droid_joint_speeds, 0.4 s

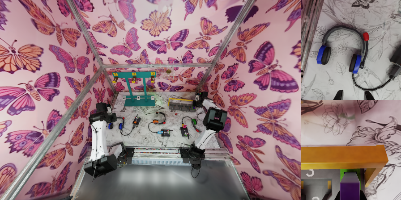R joints -18 114 86 -33 -4 -10, 465 -445 78, 47 -8 -88, -14 -99 1, 17. L joints 20 61 68 -73 1 4, 217 378 216, 41 11 -91, 27 -96 0, 23. Camera -107 35 872, 63 3 -78, 2 -100 -2

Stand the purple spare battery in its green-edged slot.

[0.00, 0.00, -0.06, 0.05, 0.03, 0.06, 0.98, 0.00, 0.00, 0.00, 0.00, 0.00, 0.00, 0.74]
